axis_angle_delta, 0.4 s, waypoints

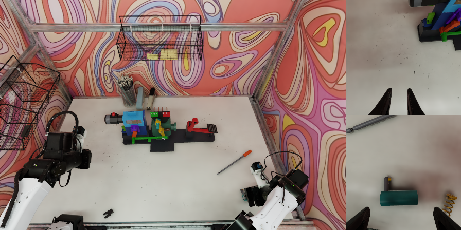R 136 -394 68, 37 4 -93, 19 -98 3, 87. L 253 285 181, 61 -4 -79, -8 -100 -1, 22. Camera -129 -56 880, 64 0 -77, -1 -100 0

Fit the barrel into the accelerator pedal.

right position: 0.0 0.3 0.0; rotation: 0.92 0.00 -0.38 1.7; gripper: 8.8
left rotation: 0.87 0.11 -0.48 0.1
